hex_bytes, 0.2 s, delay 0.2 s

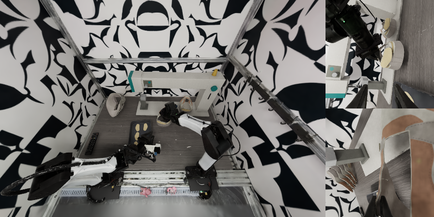R -6 669 480, -47 67 57, 53 74 -41, 5. L -69 631 278, 53 16 83, 14 95 -27, 38. Camera 802, 0 78 62, 100 -1 0

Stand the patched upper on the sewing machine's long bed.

87576E8E9827807789FFF73A79884E83A78171B961
